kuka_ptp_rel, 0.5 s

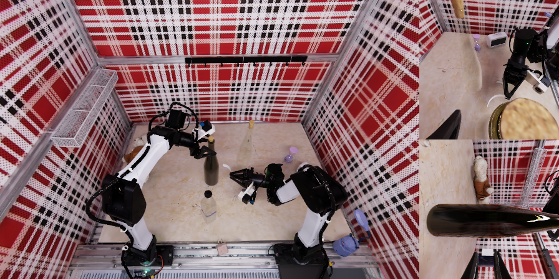R joints 19 107 27 71 -56 -95, 298 -53 126, 26 96 -9, 5 8 100, 19. L joints -18 100 92 -45 54 44, 354 43 278, 6 -88 -47, -99 -10 5, 70. Camera -120 49 898, 64 0 -77, 0 -100 -1

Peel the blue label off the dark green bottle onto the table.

R: PTP_REL {A1 6.21, A2 -5.89, A3 -4.11, A4 -10.50, A5 10.92, A6 -4.05}
R: GRIP(13.4)
L: PTP_REL {A1 9.29, A2 -3.19, A3 0.64, A4 -18.18, A5 4.96, A6 16.25}
L: GRIP(70.1)
